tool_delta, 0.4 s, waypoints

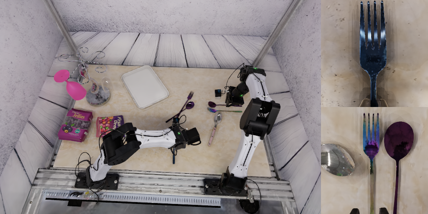R 376 837 522, -21 98 0, 4 1 100, 19. L 73 905 333, 0 92 40, 100 2 -4, 4. Camera 927, 0 86 51, 100 0 0

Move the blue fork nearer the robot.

R516496506496504515499 L498500505500500499496
